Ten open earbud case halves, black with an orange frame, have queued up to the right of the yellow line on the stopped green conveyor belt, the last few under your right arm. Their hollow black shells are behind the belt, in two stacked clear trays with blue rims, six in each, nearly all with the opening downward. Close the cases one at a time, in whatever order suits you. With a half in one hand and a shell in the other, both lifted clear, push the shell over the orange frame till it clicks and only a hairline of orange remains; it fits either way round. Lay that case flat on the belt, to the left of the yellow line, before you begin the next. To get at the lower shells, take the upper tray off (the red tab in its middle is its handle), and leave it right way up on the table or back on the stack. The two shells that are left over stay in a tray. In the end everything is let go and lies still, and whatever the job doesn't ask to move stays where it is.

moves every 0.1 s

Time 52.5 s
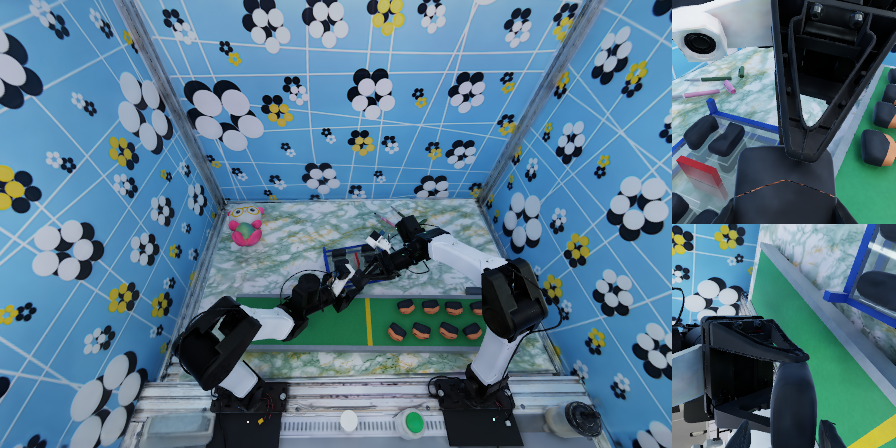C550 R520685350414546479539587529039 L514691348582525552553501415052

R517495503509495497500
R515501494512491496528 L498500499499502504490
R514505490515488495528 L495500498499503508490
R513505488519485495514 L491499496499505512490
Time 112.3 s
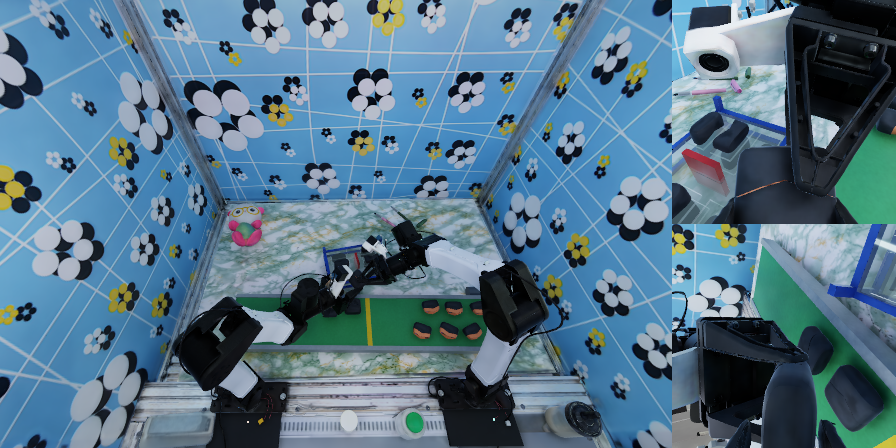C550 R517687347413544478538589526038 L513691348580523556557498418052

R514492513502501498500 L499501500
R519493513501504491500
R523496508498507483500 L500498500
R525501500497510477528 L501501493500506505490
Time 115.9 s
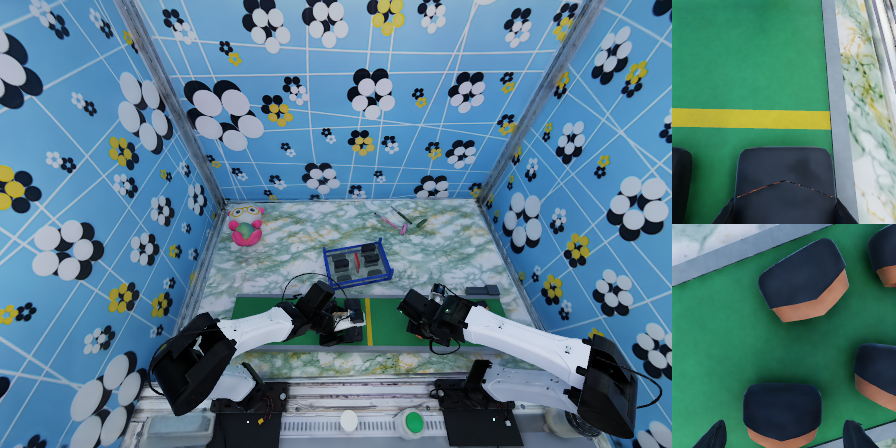C550 R563705318512595530593500465067 L509711316570572499501498400052

R503499502
R502499501
hold
hold
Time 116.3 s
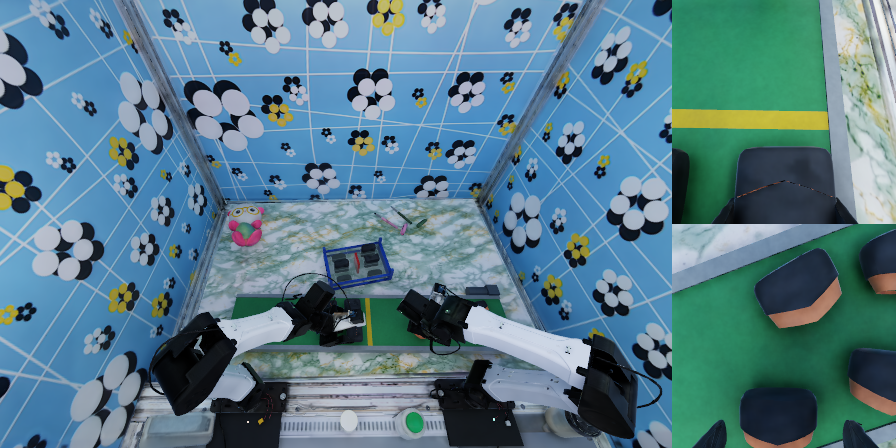C550 R564705319513594532593499464067 L509711316570571499501498400052

hold
hold
R497505501 L499500500500500500514
R495509502 L499500500500500500511
R495517502 L500494500500500500508
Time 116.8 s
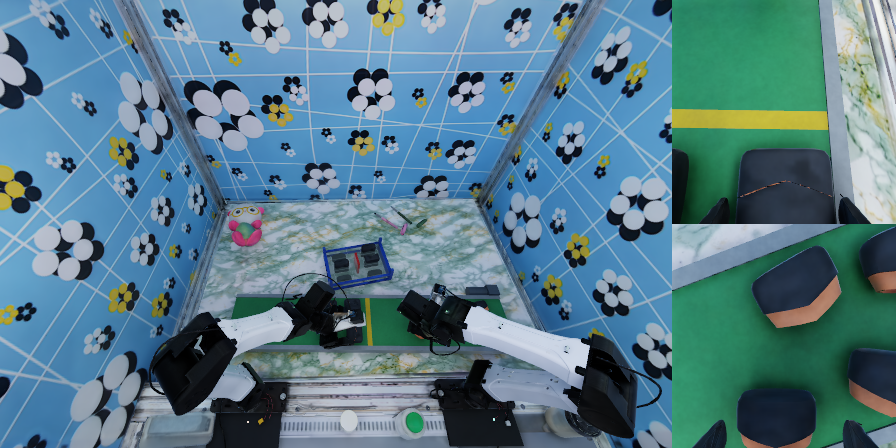C550 R564706319514594531593498464067 L509711316570572499500498400063

R495522502 L499488500
R495518503 L500480500
R493511504 L501473502
R492505505501500503500 L502471503
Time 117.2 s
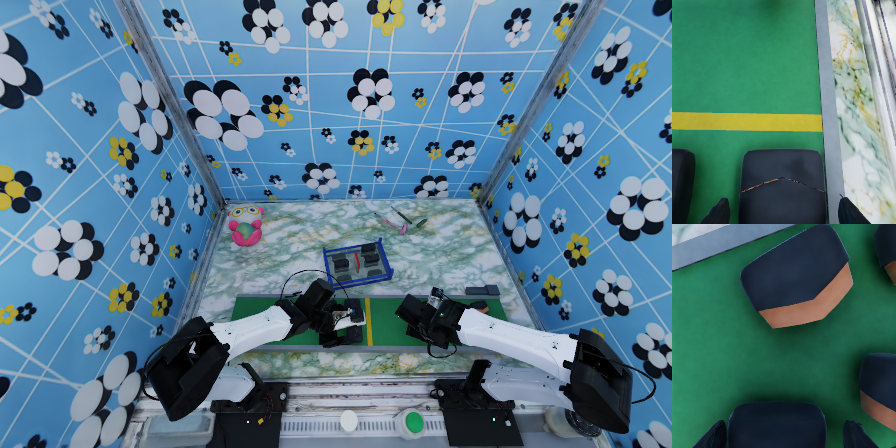C550 R564711319514594531593497464067 L509707316570572499500498400063

R494505503 L501477501
R496505502 L499482500
R497505501 L499485500
R496504501 L500484500
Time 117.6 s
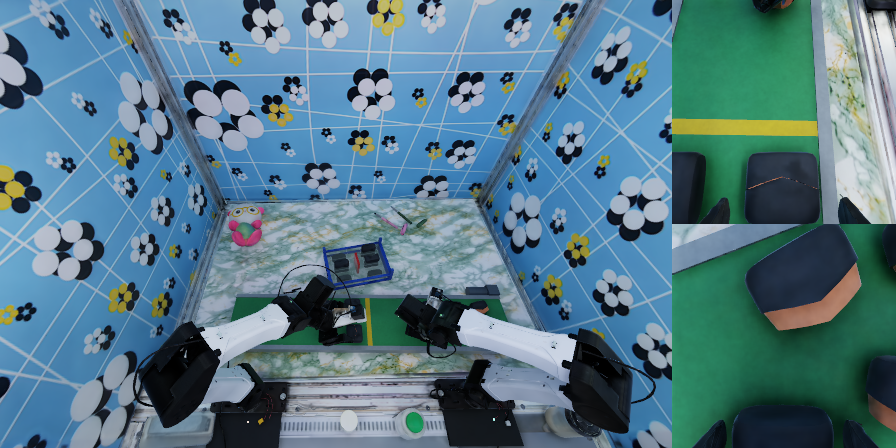C550 R564712319514594531593498464067 L509703316569572498500497400063

R496504501 L500483501
R497505501 L501483501
R497505501 L501486502
R497505501 L501489502
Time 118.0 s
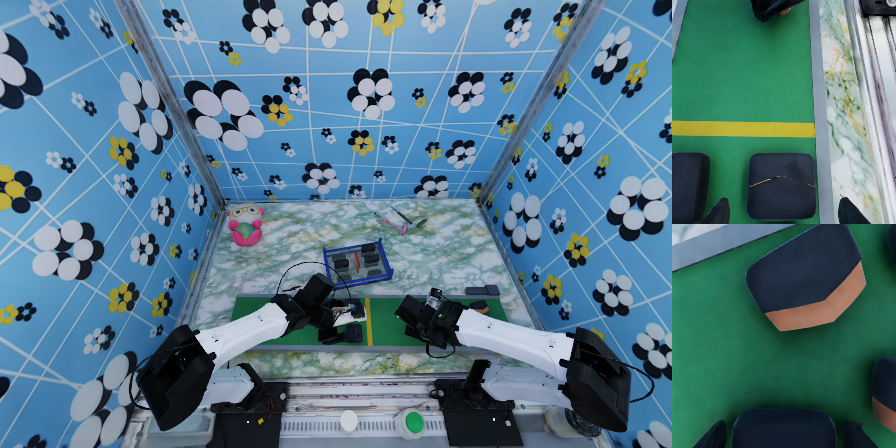C550 R564712319514594531593498464067 L508701316569572498500497400063

R497504501 L501490502
R497503501 L501490502
R498502500 L502490502
R498502500 L502490503
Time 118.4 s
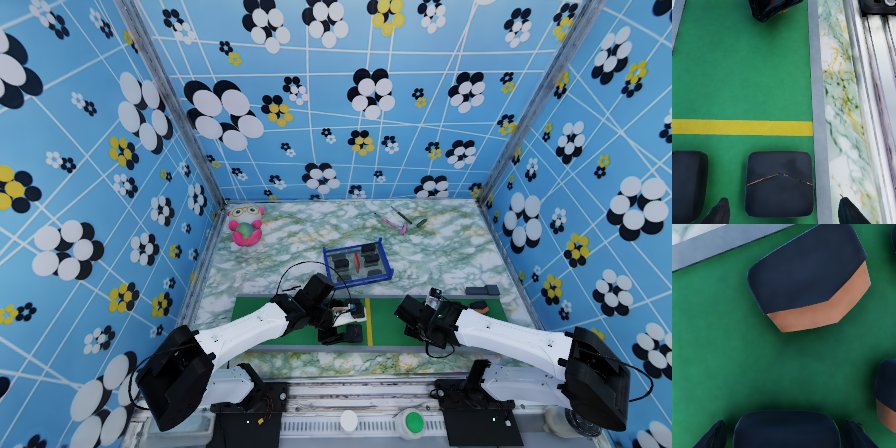C550 R563713319513594532593499464067 L508700316569572498500497400063

R498502500 L502491503
R498502500 L501495502
R498501500
R499501499
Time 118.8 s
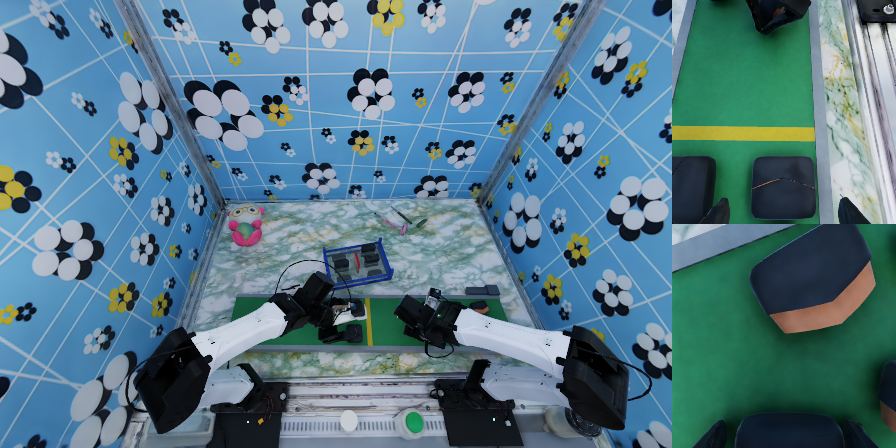C550 R563713319513594532593499464067 L509699316570572499500498400063

hold
hold
hold
hold
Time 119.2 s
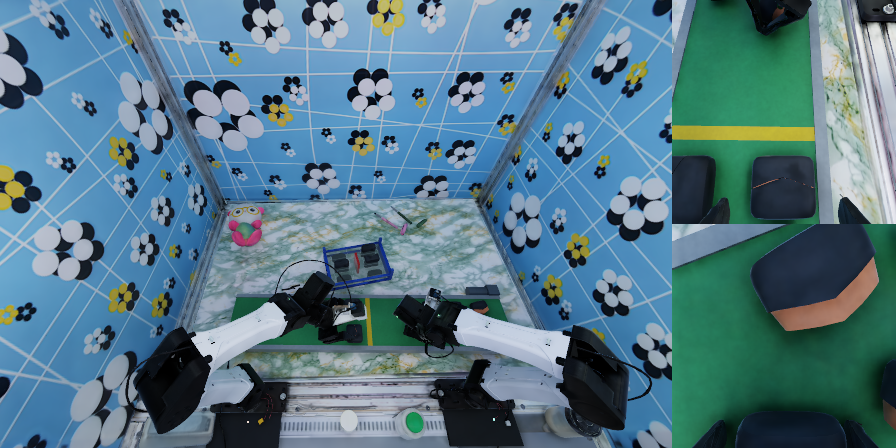C550 R563713319513594531593499464067 L509699316570572499500498400063

hold
R500499500500500500472
R500499500500500500472
R500499500501500500485
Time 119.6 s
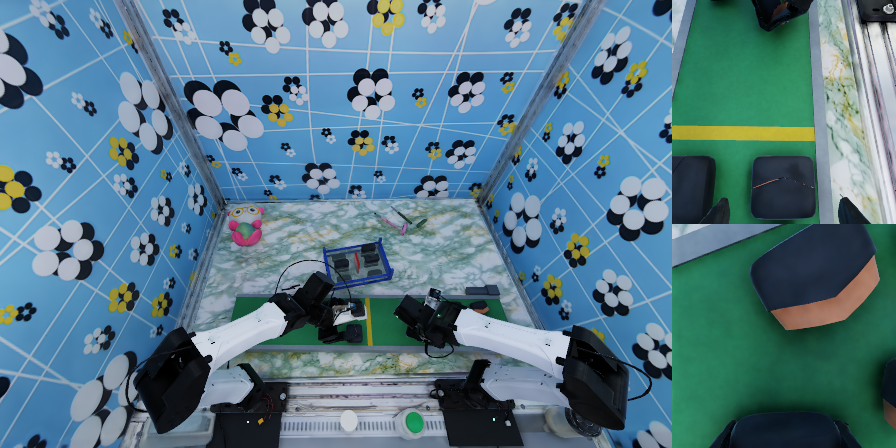C550 R563713319513594531593499464052 L509699316570572499500498400063

R500499500501500500488
R500499501501500500488
R500499501501500500488
R500494501
R500488501
R500479501
R499471502
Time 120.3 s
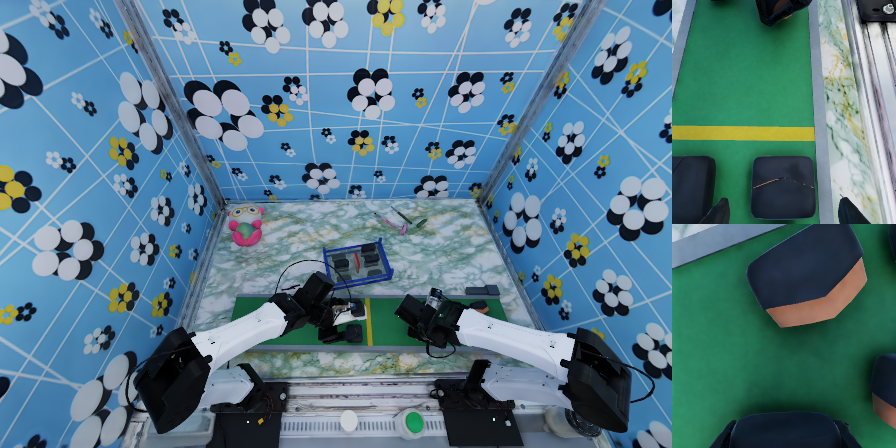C550 R563711319513594531593499464052 L509699316570572499500498400063

R496470504499495500490
R497474504497490499490
R496482504495483498490
R494488505493478498490
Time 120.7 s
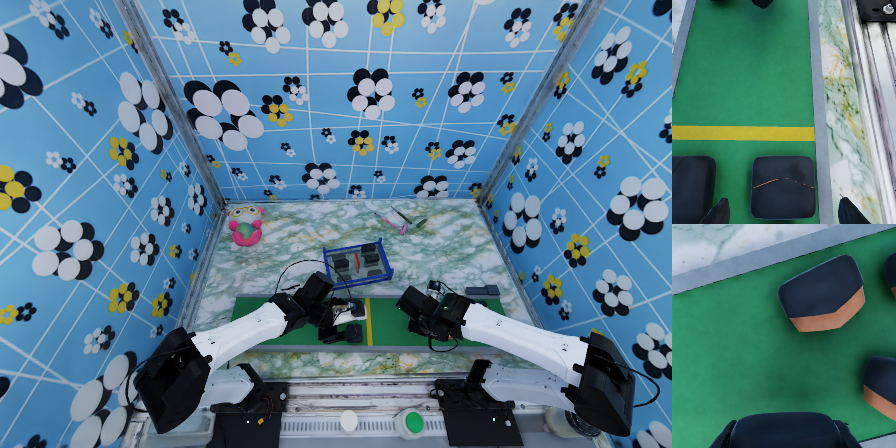C550 R562704320510595530596498473052 L509699316570572499500498400063

R490491506493474498490
R487493508493472499490
R485496509493470500490
R484497511494469501490
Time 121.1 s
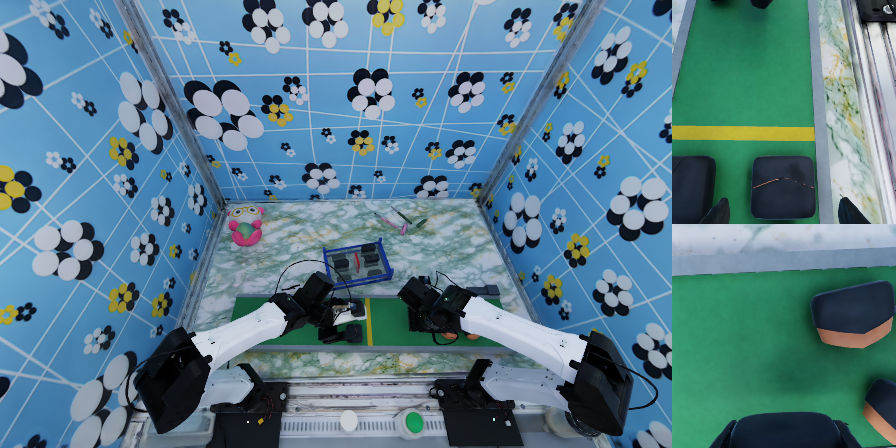C550 R560703322506597525600494497052 L509699316570572499500498400063

R482496512495468502490
R480495514497468503490
R479494515498468505490
R479495515499468505490
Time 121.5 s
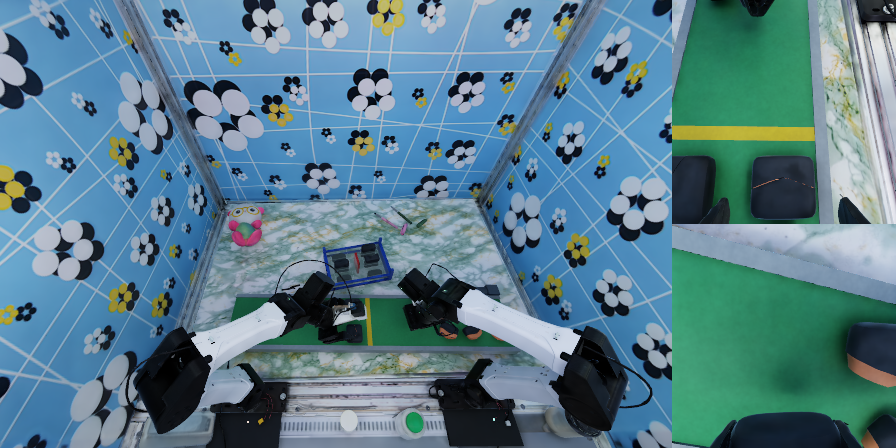C550 R558704325499598520597495525052 L509699316570572499500498400063

R479495516500467506490
R478495516501467506490
R478494517502467507490
R478494517503468507490
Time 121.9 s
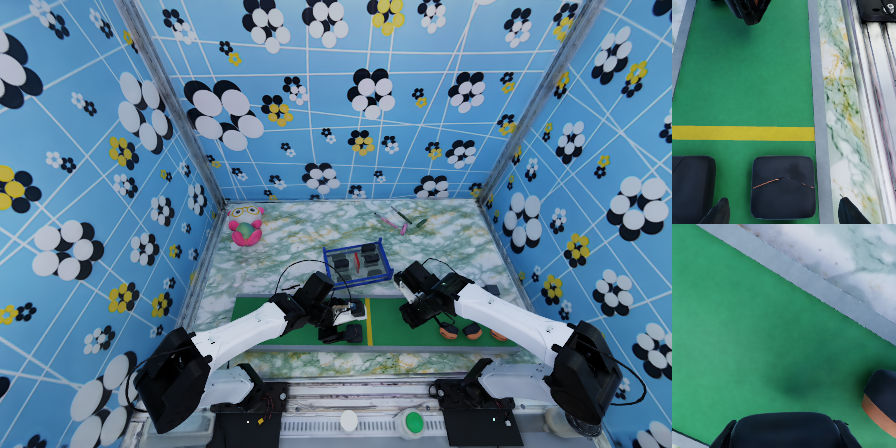C550 R554704327491598516585499552052 L509699316570572499500498400063

R478494517504468508490
R478493516505468508490
R478494516505468508490
R478495516506468508490
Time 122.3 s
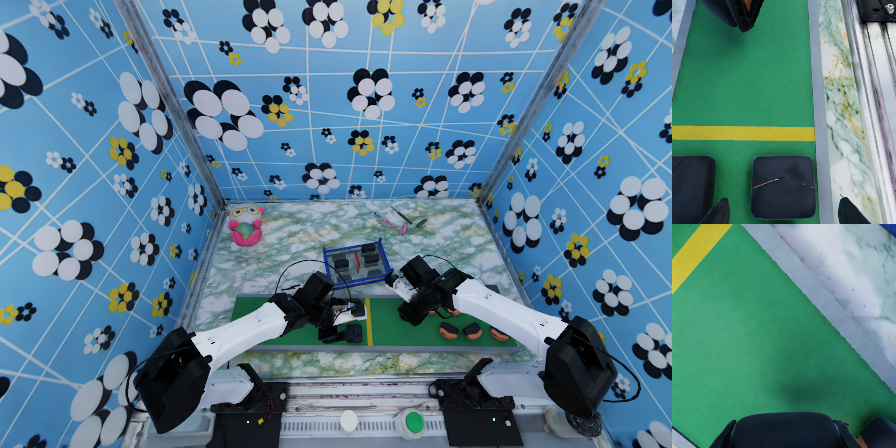C550 R552705330483598514568501574052 L509699316570572499500498400063

R479500515506468508490
R480504514506469509490
R481508512505472508490
R483511509505474508490
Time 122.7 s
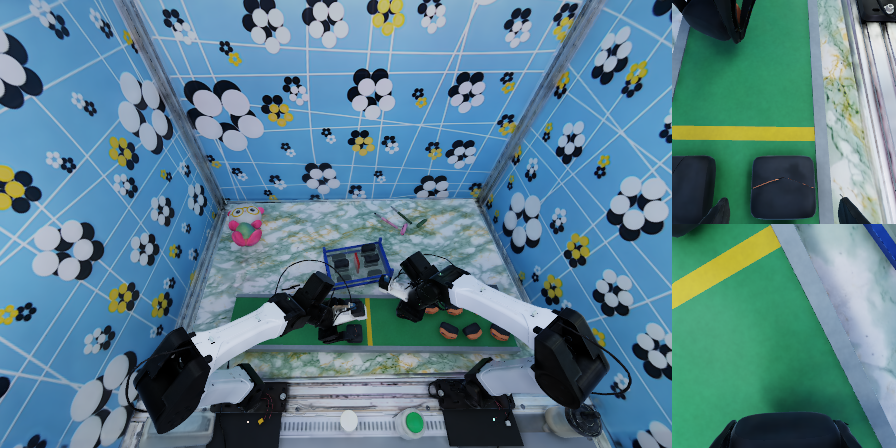C550 R548707333475596512546500589052 L509699316570572499500498400063

R487514505503481506490
R490515503502488505490
R491511503501493505490
R492509503501496505490
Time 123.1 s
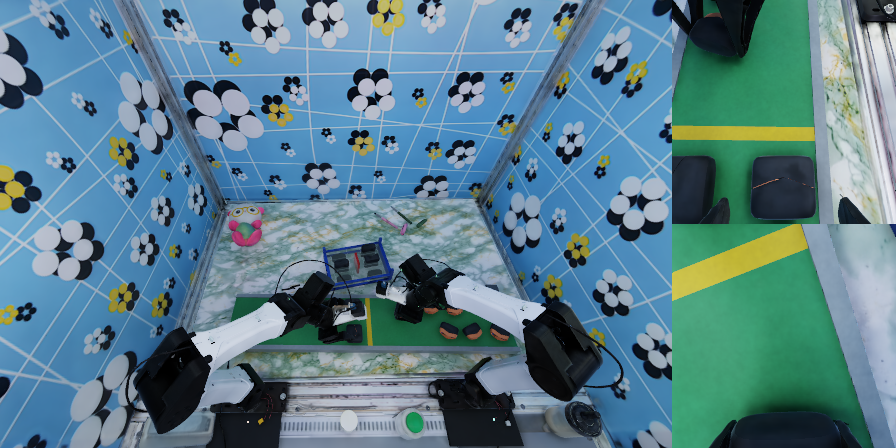C550 R547711334473596511535500594052 L509699316570572499500498400063

R492505503501497505490
R493504503500498504490
R493502503500498504517
R494501502499498503517
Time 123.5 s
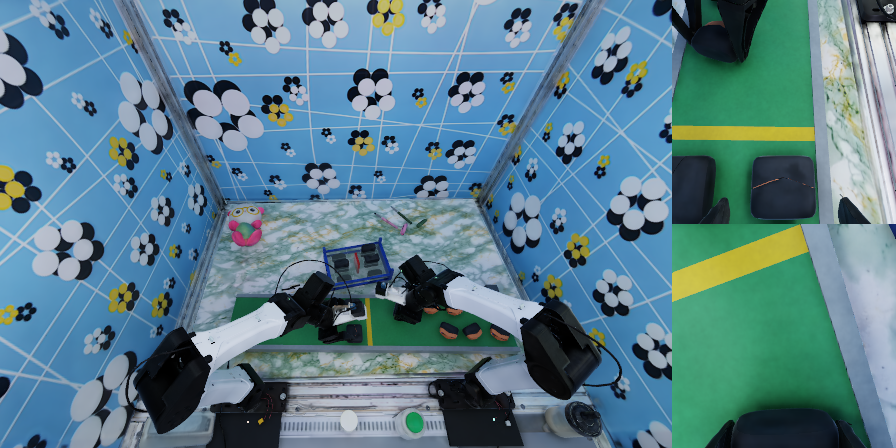C550 R547712334472595512535499594062 L509699316570572499500498400063

R494501501499499503513
R494501501499499503500
R495500501499499503500
R496499501
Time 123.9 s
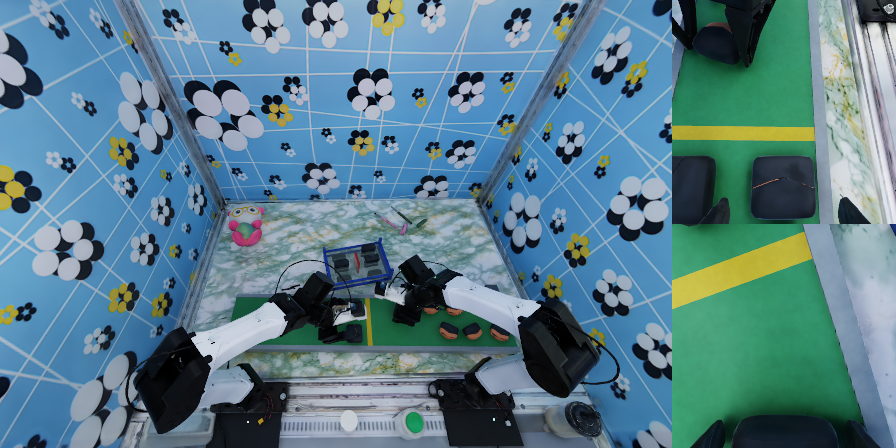C550 R546713334470595510534500594068 L509699316570572499500498400063

R498493501
R499487501
R499472501
R499458501
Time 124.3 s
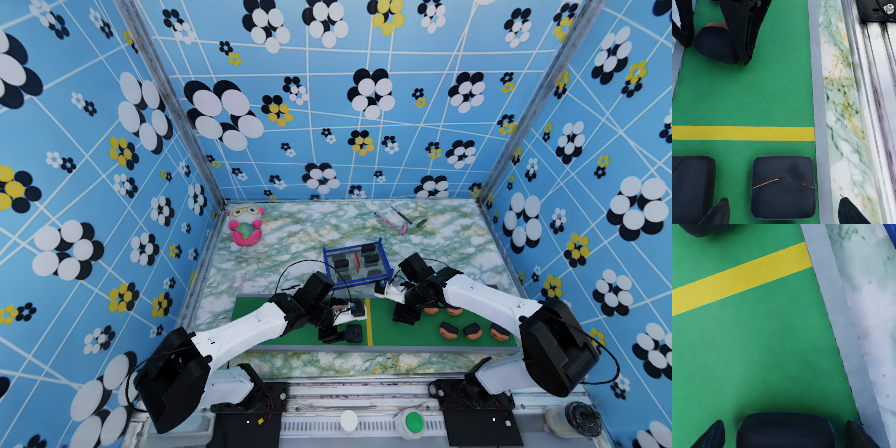C550 R546711334469595509533502594068 L509699316570572499500498400063

R500464500
R500466505500498501500
R500471508497495500500
R495472521496492501470 L506499502500501500500
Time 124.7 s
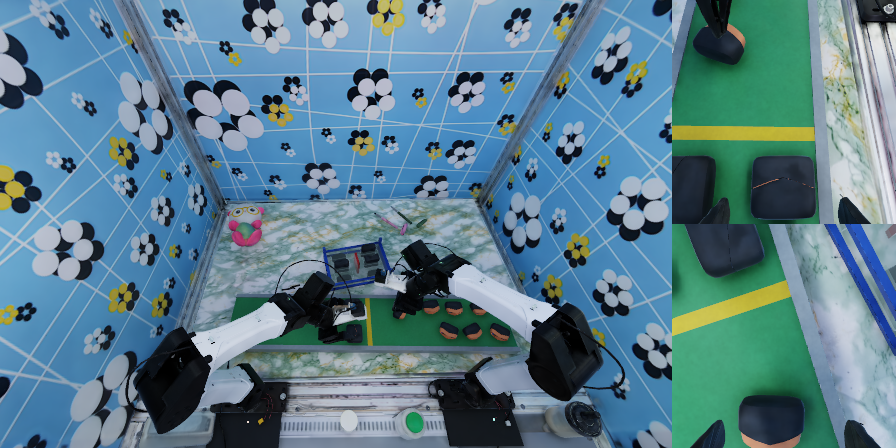C550 R544699339467594511532500595061 L509699316570572499500498400063

R492476529495489502470 L511499505500503501500
R495488517494491501485 L511499506
R495492517494489502500 L515500508500505501500
R493493520494487503500 L518501507500506501500
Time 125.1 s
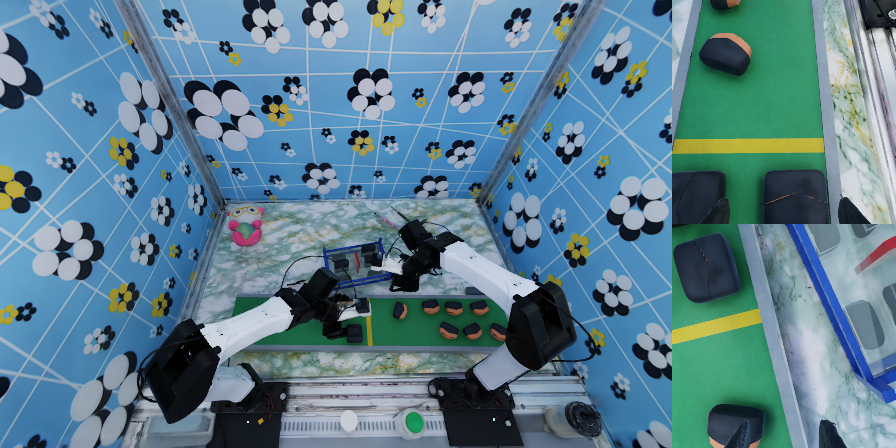C550 R541695349464593504523505597039 L513698319570572497498498400063

R491492524495488504500 L519501507500507501500
R491495528496488505500 L521501507500508501500
R491496526496487505500 L523502509499508501500
R490497527496487506500 L524503509499508501500
